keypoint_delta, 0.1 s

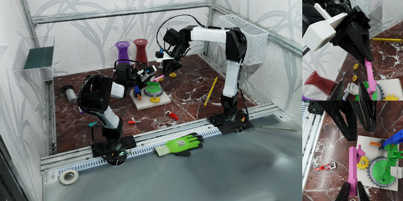R 71 661 1124, -50 81 -29, -49 1 87, 13. L -2 638 1090, 73 5 69, 48 69 -55, 23. Camera 861, 0 60 80, 100 0 0

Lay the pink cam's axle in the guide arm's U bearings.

R500500500493499512506499489 L493500503498510499496515503
